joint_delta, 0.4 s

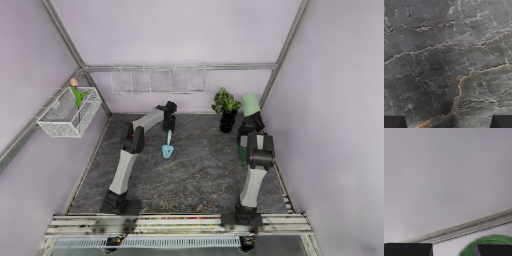R joints -4 117 63 54 45 110, 549 -434 187, 65 -76 0, 26 22 -94, 7. L joints -21 139 122 -52 -8 -20, 486 128 19, 36 1 -93, 0 -100 -1, 21. Camera -180 -79 875, 64 5 -77, 7 -100 -1

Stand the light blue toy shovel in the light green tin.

R447317386379456320493 L500500500500500500479
